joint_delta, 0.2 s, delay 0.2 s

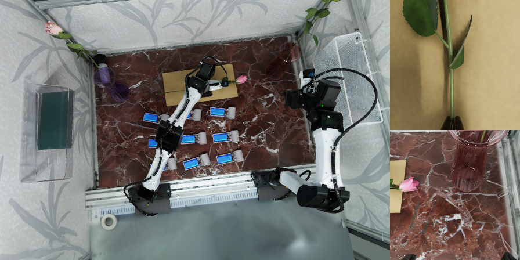R joints -15 77 72 -44 -10 -11, 360 -370 246, 66 1 -75, 0 -100 -1, 75. L joints -33 154 142 -55 5 58, 497 -36 29, 26 -27 -92, -96 0 -27, 3. Camera 108 72 1103, 16 -2 -99, -11 -99 0

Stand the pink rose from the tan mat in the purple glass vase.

L542235218672506462497
